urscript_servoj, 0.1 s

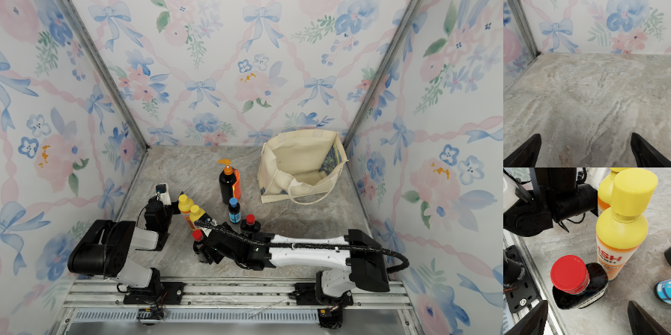R joints 78 85 59 -14 16 18, 136 101 186, 43 67 -61, 80 -59 -8, 74. L joints -2 88 13 59 -8 -1, 362 311 93, 95 10 -29, 10 -100 -2, 92. Camera -126 -41 889, 63 0 -78, 0 -100 1
servoj([1.3652, 1.4755, 1.0380, -0.2381, 0.2803, 0.3200]) # right
rq_move(51) # right
servoj([-0.0354, 1.5350, 0.2251, 1.0295, -0.1454, -0.0099]) # left
rq_move(0) # left

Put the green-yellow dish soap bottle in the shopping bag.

servoj([1.3801, 1.5839, 1.0984, -0.1466, 0.3244, 0.2410]) # right
rq_move(47) # right
